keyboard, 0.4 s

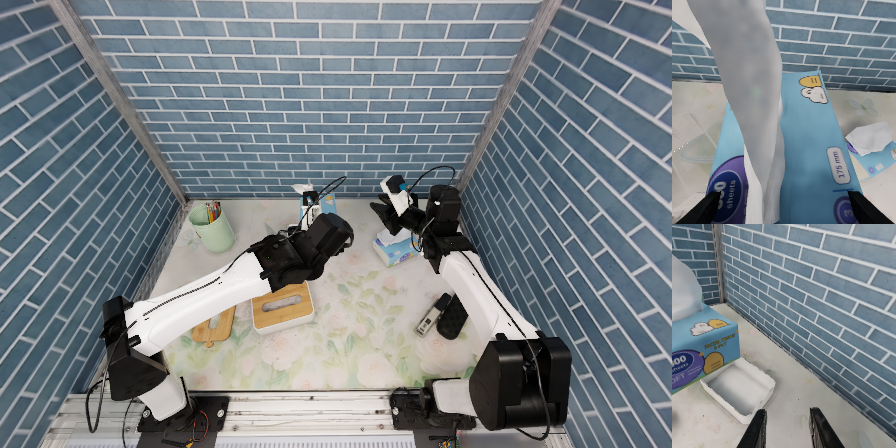R 118 494 488, -65 22 72, 70 -20 69, 30. L -38 510 409, 4 50 86, 100 -10 1, 76. Camera 797, 1 77 64, 100 -1 0

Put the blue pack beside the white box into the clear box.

R> a73 f58 w23 k4 q24 l2 x1 L> a28 f12 w6 k1 q13 j1 x41
